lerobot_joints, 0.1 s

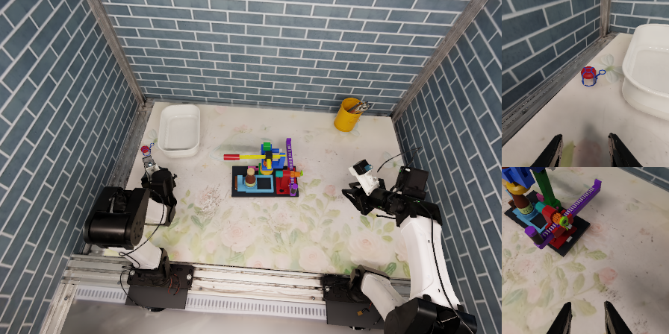R joints -13 60 47 -45 -37 -44, 267 -263 183, 55 49 -67, 66 -75 0, 31. L joints 1 93 15 53 -31 -10, 337 403 67, 76 54 -37, 56 -82 -6, 45. Camera -107 35 911, 51 2 -86, 7 -100 2
{"right_j1.pos": -12.7, "right_j2.pos": 59.6, "right_j3.pos": 47.0, "right_j4.pos": -44.9, "right_j5.pos": -37.0, "right_j6.pos": -43.5, "right_grip.pos": 34, "left_j1.pos": 1.3, "left_j2.pos": 93.3, "left_j3.pos": 15.1, "left_j4.pos": 53.1, "left_j5.pos": -31.4, "left_j6.pos": -10.2, "left_grip.pos": 49}

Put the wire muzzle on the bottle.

{"right_j1.pos": -12.7, "right_j2.pos": 59.6, "right_j3.pos": 47.0, "right_j4.pos": -44.9, "right_j5.pos": -37.0, "right_j6.pos": -43.5, "right_grip.pos": 34, "left_j1.pos": 7.0, "left_j2.pos": 107.6, "left_j3.pos": 20.2, "left_j4.pos": 71.1, "left_j5.pos": -24.1, "left_j6.pos": -6.0, "left_grip.pos": 49}
